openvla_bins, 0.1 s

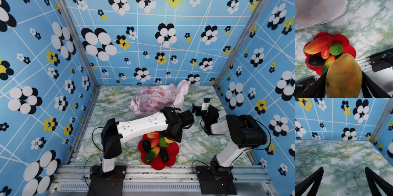R 392 52 914, 2 -58 82, 100 0 -3, 92. L 131 219 687, 13 56 82, 94 19 -29, 65. Camera 842, 0 -65 -76

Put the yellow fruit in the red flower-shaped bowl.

128 128 128 128 128 128 255 131 138 131 127 126 130 151
